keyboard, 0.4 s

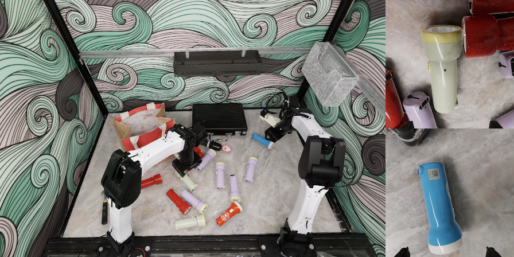R 365 778 632, -12 91 39, 80 -14 59, 62. L -40 776 436, 2 100 1, 78 -2 62, 61. Camera 879, -2 75 66, 100 3 0

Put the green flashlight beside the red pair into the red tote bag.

R> d3 r2 w9 k5 q6 x1 L> x1
